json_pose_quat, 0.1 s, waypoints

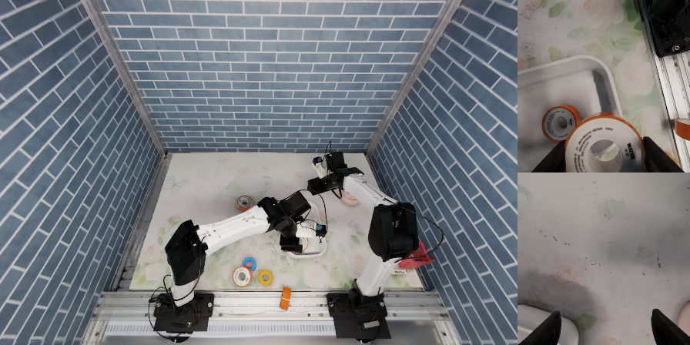R 449 -224 107, 45 18 -88, 35 -94 -1, 80. L 178 -104 149, -7 -49 -87, -98 18 -3, 70. Camera -115 50 901, 63 -1 -78, 0 -100 1
{"right": {"position": [0.449, -0.224, 0.107], "rotation": [0.049, -0.953, -0.173, -0.245], "gripper": 0.080}, "left": {"position": [0.178, -0.104, 0.149], "rotation": [0.191, 0.614, -0.746, 0.174], "gripper": 0.070}}

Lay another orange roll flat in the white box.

{"right": {"position": [0.450, -0.224, 0.108], "rotation": [0.049, -0.952, -0.173, -0.247], "gripper": 0.079}, "left": {"position": [0.181, -0.118, 0.147], "rotation": [0.216, 0.555, -0.788, 0.154], "gripper": 0.029}}
